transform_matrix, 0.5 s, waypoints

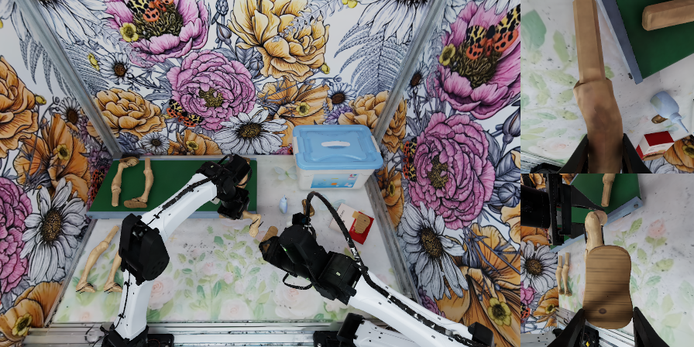R 206 -75 212, 55 54 -64, -9 -72 -69, 43. L 365 9 138, 8 -26 -96, 87 -45 20, 29. Camera -104 -49 901, 65 -1 -76, -1 -100 0
right matrix: 0.827 -0.094 0.555 0.206 -0.441 -0.721 0.535 -0.075 0.350 -0.687 -0.637 0.212; gripper: 0.043
left matrix: 0.486 0.870 0.081 0.365 0.853 -0.453 -0.259 0.009 -0.189 0.196 -0.962 0.138; gripper: 0.029

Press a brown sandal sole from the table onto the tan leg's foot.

right matrix: 0.807 -0.044 0.589 0.213 -0.445 -0.700 0.558 -0.067 0.388 -0.713 -0.585 0.222; gripper: 0.041
left matrix: 0.459 0.888 0.029 0.353 0.867 -0.440 -0.234 0.010 -0.195 0.132 -0.972 0.138; gripper: 0.000
